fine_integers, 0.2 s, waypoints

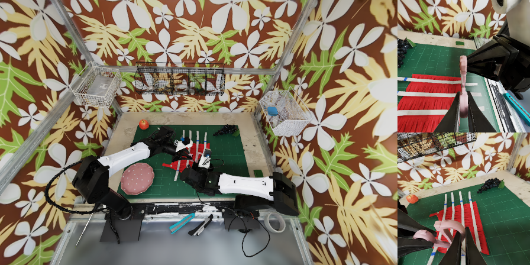R 225 -99 192, 93 -5 -36, -12 -97 -20, 9. L 233 -36 187, -15 -87 -48, -98 7 18, 9. Camera -119 -60 880, 60 -3 -80, -2 -100 2
22550,-9922,19227,-24933,3323,-17189,865,23332,-3582,18681,15499,-14917,7141,914

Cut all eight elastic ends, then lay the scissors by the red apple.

22208,-9206,19292,-25577,1840,-17557,0,22785,-5838,18683,16084,-15526,6516,0
